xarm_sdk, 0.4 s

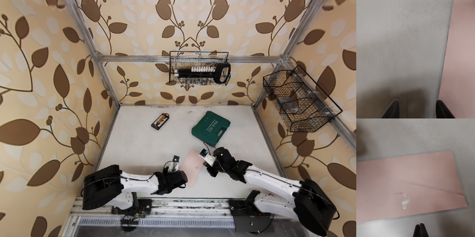R 207 -89 72, 39 51 -76, 80 -59 2, 0. L 184 89 39, 68 -14 -72, -27 -96 -7, 39. Camera -125 61 893, 63 1 -77, 1 -100 0
right.set_servo_cartesian([207.3, -89.4, 71.5, 178.8, -40.2, 54.3])
right.set_gripper_position(0)
left.set_servo_cartesian([184.4, 89.3, 38.9, -174.6, -44.0, -19.5])
left.set_gripper_position(352)

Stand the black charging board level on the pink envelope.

right.set_servo_cartesian([196.2, -166.9, 77.1, 180.0, -39.1, 40.2])
left.set_servo_cartesian([258.5, 95.7, 73.2, -178.2, -43.0, -21.7])
left.set_gripper_position(850)
